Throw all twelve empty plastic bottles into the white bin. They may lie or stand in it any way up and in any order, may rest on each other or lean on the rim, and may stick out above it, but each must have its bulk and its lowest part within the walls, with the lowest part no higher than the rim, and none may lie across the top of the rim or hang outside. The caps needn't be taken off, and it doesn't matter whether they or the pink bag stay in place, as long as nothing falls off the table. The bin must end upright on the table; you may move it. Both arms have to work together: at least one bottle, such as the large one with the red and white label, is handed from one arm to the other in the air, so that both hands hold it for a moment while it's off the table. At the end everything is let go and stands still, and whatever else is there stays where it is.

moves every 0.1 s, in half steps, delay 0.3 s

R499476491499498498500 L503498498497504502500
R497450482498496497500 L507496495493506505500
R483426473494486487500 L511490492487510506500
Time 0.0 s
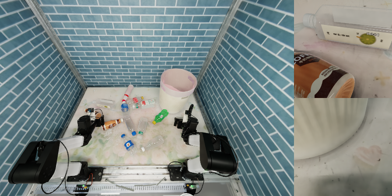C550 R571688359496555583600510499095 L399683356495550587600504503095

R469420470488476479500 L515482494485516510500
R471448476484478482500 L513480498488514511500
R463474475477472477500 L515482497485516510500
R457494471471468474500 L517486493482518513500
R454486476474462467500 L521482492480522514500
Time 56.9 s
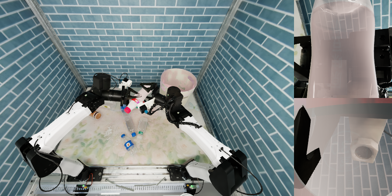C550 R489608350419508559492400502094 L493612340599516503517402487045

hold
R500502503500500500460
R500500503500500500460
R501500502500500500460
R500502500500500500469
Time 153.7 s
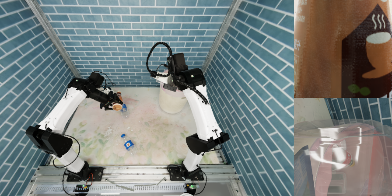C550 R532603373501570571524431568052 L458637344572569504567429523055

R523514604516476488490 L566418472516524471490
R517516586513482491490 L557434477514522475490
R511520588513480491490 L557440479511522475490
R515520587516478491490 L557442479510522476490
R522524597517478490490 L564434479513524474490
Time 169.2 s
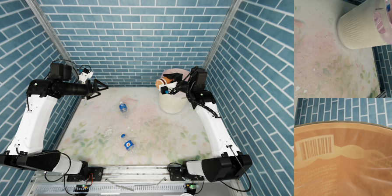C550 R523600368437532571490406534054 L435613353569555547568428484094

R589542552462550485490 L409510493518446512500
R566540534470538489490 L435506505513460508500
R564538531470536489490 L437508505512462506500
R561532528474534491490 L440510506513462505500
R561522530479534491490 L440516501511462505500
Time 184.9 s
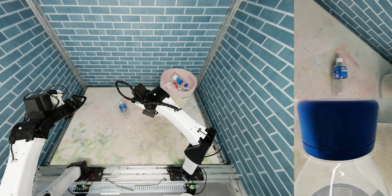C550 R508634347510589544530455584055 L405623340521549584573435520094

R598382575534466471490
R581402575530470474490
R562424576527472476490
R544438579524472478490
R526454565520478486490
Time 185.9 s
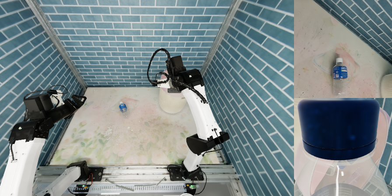C550 R536611370516574565495435576055 L405623340521549584573435520094

R533462577526486489490
R541466586526486489490
R538468574525490490490
R533474570523490491490
R526470560524490493490
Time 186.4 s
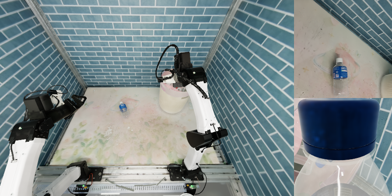C550 R546609383517568572484430570055 L405623340521549584573435520094

R529474558523492494490
R529482555520494493490
R525486549515494494490
R519486543515494494490
R516482536515496497490
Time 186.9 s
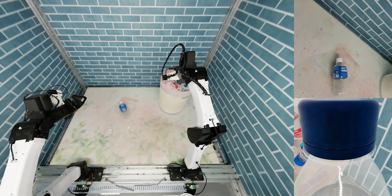C550 R552610392518563576477428565055 L405623340521549584573435520094

R518478532515498497490
R518480529515498497490
R519482530515498497490
R519482530515498497490
R516480526514498500490
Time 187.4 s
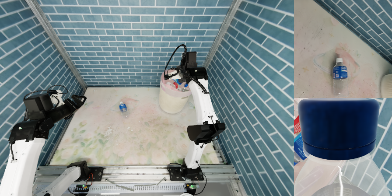C550 R554612396518561577474427564055 L405623340521549584573435520094

R511480522513498501490
R508482519512500499490
R507482517512500499490
R507480517512500499490
R508480514510500500490
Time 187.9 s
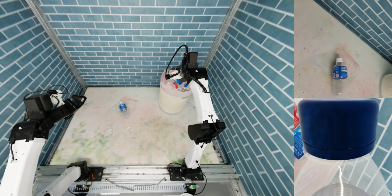C550 R556612398518560578473427562055 L405623340521549584573435520094

R506482513510500500490
R507486510507500500490
R502486506506500501490
R498492501
R499496498
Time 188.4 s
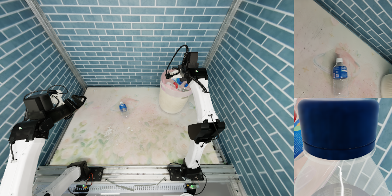C550 R557611400518558580473425560055 L405623339521549584573435520094

R499494498
R500492497
R500494497
R500496497
hold
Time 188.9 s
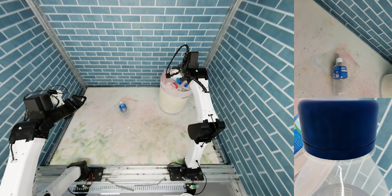C550 R557610400518556581473424559055 L405623339521549584573435520094

hold
R500500497500500500540
R500500497500500500540
R500500497500500500530
hold
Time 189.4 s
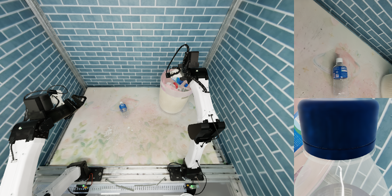C550 R557610400518556581473424559065 L405623339521549584573435520094

hold
hold
hold
R483490483500502507500
R465480468500504514500
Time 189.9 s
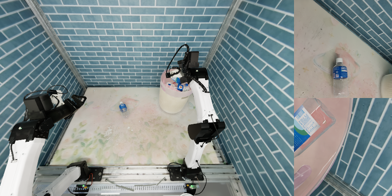C550 R557610401518556581473424559094 L405623339521549584573435520094

R444472449500506524500
R428468433498508531500
R422466425497508534500
R427478425493512535500
R432486425491516536500
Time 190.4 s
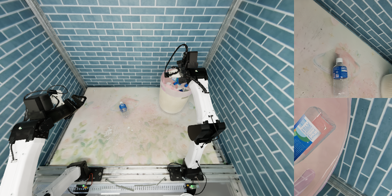C550 R550608397513558581480422559094 L405623339521549584573435520094

R438492431492516533500
R436502435489516533500
R437512439486518532500
R442524446484518529500
R439538452481518528500
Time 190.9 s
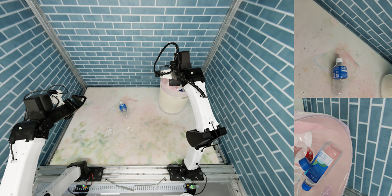C550 R536604386504562578497422562094 L405623339521549584573435520094

R439544455479520529500
R441542459481520528500
R437544464481520528500
R438550471480520527500
R435554475480520524500
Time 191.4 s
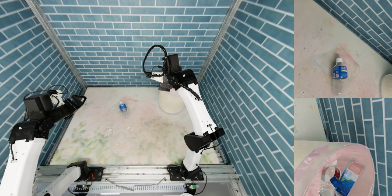C550 R520609378495569572518430569094 L405623339521549584573435520094

R433564482477522523500
R429578487476522522500
R428586492475522520500
R428586492475524520500
R426578496479524522500
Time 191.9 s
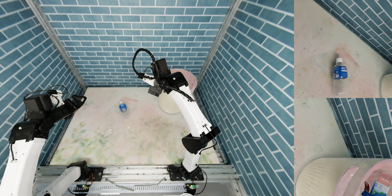C550 R508613374488573567535440572094 L405623339521549584573435520094

R424576497479524522500
R446558499486518515500
R444558501486518515500
R440560499486518518500
R427572498482520520500
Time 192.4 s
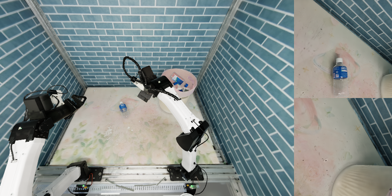C550 R495626372485580558550456574094 L405623339521549584573435520094

R440564499485514513500
R440568496483516514500
R438568495483518517500
R427576493482520520500
R420588491480522519500
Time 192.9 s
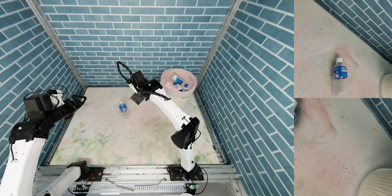C550 R486635373482583553562467572094 L405623339521549584573435520094

R420592491480522519500
R424588490480524519500
R427584491480524519500
R429586489478524521500
R429580489481524521500
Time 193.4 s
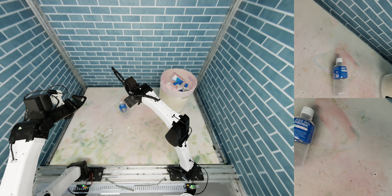C550 R474647373477585547573483566094 L405623339521549584573435520094

R447552491487518516500
R450542492490516514500
R455538492491514511500
R455544492490512510500
R459546490490510510500
